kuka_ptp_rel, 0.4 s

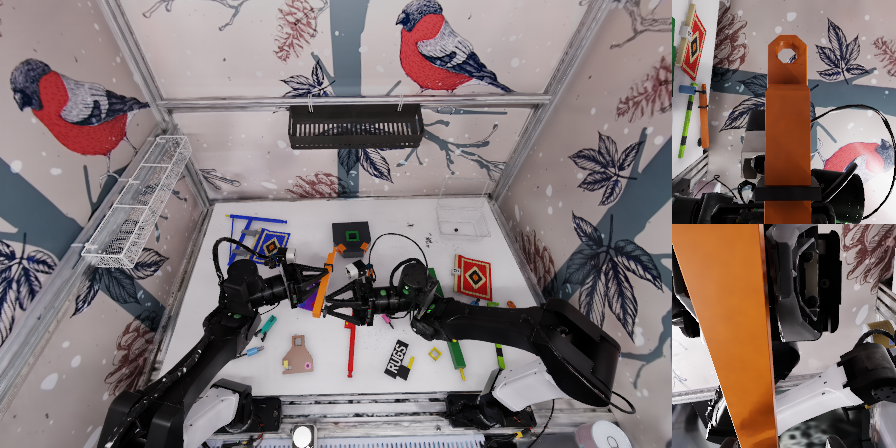R joints 49 84 38 46 -44 99, 170 74 254, -7 100 0, -17 -1 -99, 37. L joints -15 59 25 28 56 -93, 244 94 254, 33 -94 -6, 14 -1 99, 18. Camera -126 65 876, 65 -1 -76, -2 -100 -1

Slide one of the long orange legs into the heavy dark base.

R: PTP_REL {A1 1.66, A2 1.81, A3 1.70, A4 -0.06, A5 1.88, A6 -0.11}
R: GRIP(35.8)
L: PTP_REL {A1 0.20, A2 0.06, A3 0.01, A4 -0.14, A5 0.23, A6 0.02}
L: GRIP(0.0)
